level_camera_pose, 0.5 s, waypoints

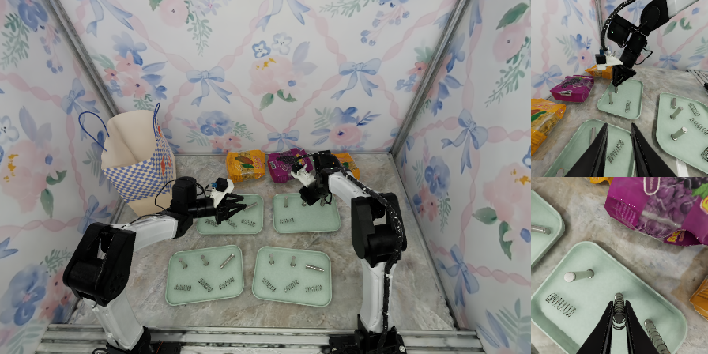R 121 819 593, -32 88 36, 76 1 65, 16. L -103 720 500, 92 25 31, 32 -1 -95, 30. Camera 878, -3 76 64, 100 3 0
R530705398468588536576501565016 L474680375592525531532499405030

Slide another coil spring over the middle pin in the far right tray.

R530707398468588535575501566000 L474680375592525531532498405031
